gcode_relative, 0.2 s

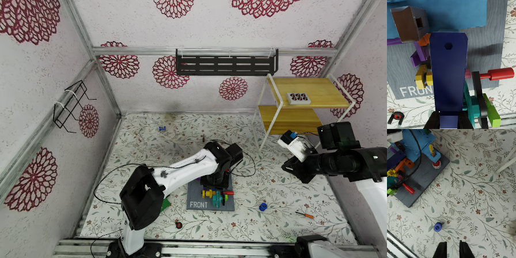R 227 -229 286, 41 32 -85, 62 -78 0, 16. L 218 4 124, -1 -4 -100, -16 -99 4, 15. Camera -74 76 833, 65 2 -76, 2 -100 -1

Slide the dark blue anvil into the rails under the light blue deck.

T1 G91 G1 X0.0 Y0.0 Z0.0 A0.0 B0.0 C0.0 S15.0
T2 G91 G1 X-4.3 Y0.6 Z-0.1 A0.3 B0.1 C0.4 S0.0
